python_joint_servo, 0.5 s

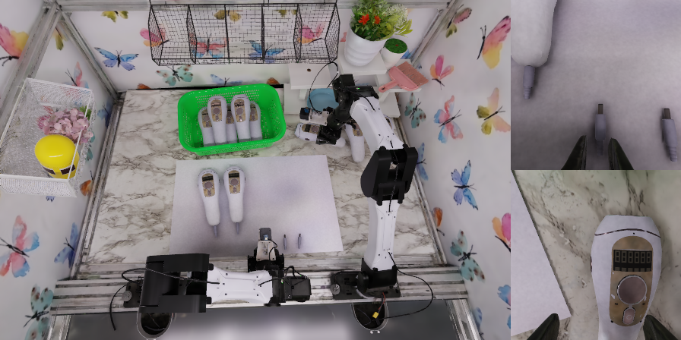R joints 5 137 127 -71 -11 -68, 498 -226 82, 15 22 -96, 95 -30 8, 69. L joints -91 110 62 -45 -46 -93, 113 -5 36, 72 1 -69, 1 -100 -1, 21. Camera -39 40 894, 44 -3 -90, -3 -100 2
right.servo_j([0.092, 2.390, 2.225, -1.240, -0.196, -1.180])
right.gripper.move(0.069)
left.servo_j([-1.590, 1.914, 1.079, -0.782, -0.799, -1.630])
left.gripper.move(0.021)

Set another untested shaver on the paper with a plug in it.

right.servo_j([0.083, 2.376, 2.228, -1.153, -0.138, -1.172])
right.gripper.move(0.070)
